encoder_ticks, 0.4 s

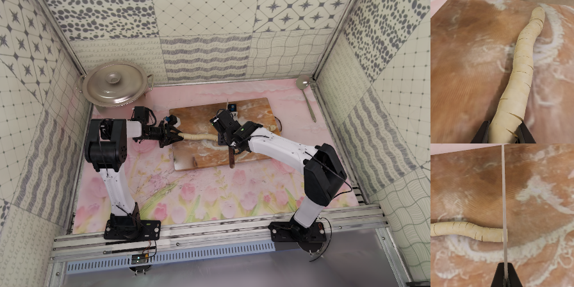R joints 47 97 75 -38 27 38, 336 -51 138, 62 2 -78, 3 -100 -1, 3. L joints 0 116 61 -11 57 62, 390 161 35, 22 -85 -48, -97 -26 0, 26. Camera -185 20 944, 51 -1 -86, 1 -100 2
2584,3153,2899,1620,2352,2482,3,2047,3362,2737,1918,2695,2758,26

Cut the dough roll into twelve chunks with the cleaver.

2611,3194,2952,1580,2398,2534,0,2047,3362,2737,1918,2695,2758,25
